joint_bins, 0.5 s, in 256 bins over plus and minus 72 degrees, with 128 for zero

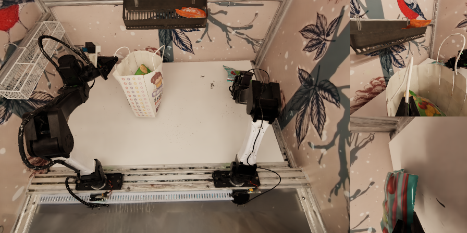R joints -10 121 62 33 3 92, 543 -412 55, 86 -22 -45, -44 11 -89, 9. L joints 7 90 60 31 57 0, 447 214 316, 65 -76 -1, -76 -65 -1, 3. Camera -182 -43 855, 52 0 -85, -2 -100 -2

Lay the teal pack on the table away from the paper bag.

128 138 117 153 129 128 20 128 128 128 127 128 128 4
